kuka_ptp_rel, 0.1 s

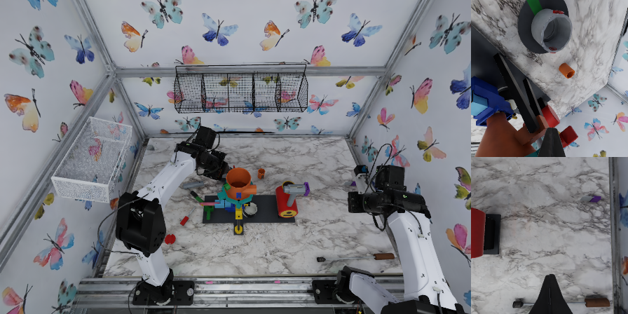R joints -14 60 60 -61 -6 -13, 244 -345 196, 49 -1 -87, 1 -100 1, 0. L joints -21 103 91 -49 22 -88, 388 93 184, 29 -51 -81, 80 -34 50, 0. Camera -114 60 881, 63 0 -77, -1 -100 0

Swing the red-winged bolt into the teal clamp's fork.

R: PTP_REL {A1 0.17, A2 -0.13, A3 -0.07, A4 0.06, A5 0.12, A6 0.15}
L: PTP_REL {A1 -0.03, A2 -0.01, A3 -0.05, A4 0.04, A5 -0.03, A6 -0.03}
